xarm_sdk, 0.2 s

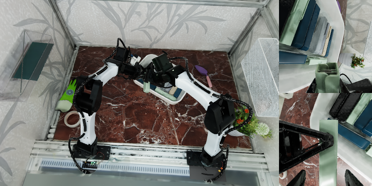R 375 19 159, 33 48 -81, 1 -86 -50, 55. L 426 35 137, 9 -86 -50, 1 -50 87, 28. Camera -134 45 950, 47 2 -88, 6 -100 1
right.set_servo_cartesian([375.0, 18.6, 158.6, -148.4, -16.8, -9.5])
right.set_gripper_position(496)
left.set_servo_cartesian([425.7, 34.9, 137.0, 119.8, -2.2, 4.6])
left.set_gripper_position(255)

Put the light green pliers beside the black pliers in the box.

right.set_servo_cartesian([377.3, 19.2, 148.6, -148.9, -16.5, -10.4])
right.set_gripper_position(312)
left.set_gripper_position(158)
